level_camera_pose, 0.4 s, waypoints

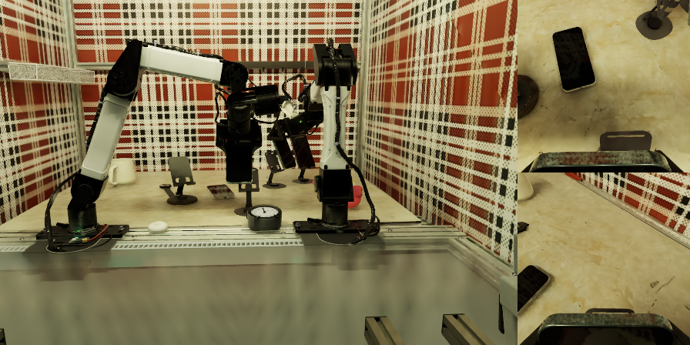R 64 156 1336, -69 46 56, 63 1 78, 71. L -56 159 1071, -5 71 70, 100 2 6, 71. Camera 338, 0 21 98, 100 1 0
R516539584431546556563501578071 L486540518495571570600502506071

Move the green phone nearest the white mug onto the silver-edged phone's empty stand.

R506537595432548556564500577056 L491542534495572570600501507055
